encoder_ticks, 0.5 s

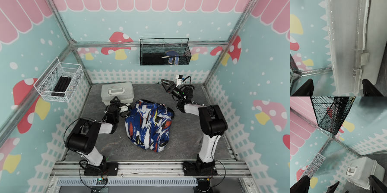R joints 12 114 65 66 -39 70, 497 -91 276, 60 77 21, 52 -17 -84, 84. L joints -15 95 30 52 -20 87, 427 254 134, 97 11 -22, -22 2 -98, 72. Camera -111 43 881, 62 -1 -78, 0 -100 1
2179,3343,2787,2798,1603,2842,84,1879,3131,2388,2644,1823,3041,72

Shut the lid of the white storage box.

2179,3343,2787,2798,1603,2842,84,1873,3114,2380,2654,1811,3028,73
